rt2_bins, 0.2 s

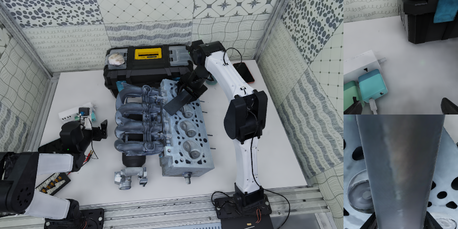R 408 -130 153, -4 41 -91, -69 -67 -27, 50. L 377 259 66, 89 -12 -43, -15 -99 -5, 88. Camera -90 -45 826, 53 -3 -85, -8 -100 -1

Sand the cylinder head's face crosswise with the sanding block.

0 133 128 128 128 128 128 234 128 128 128 128 128 128 0
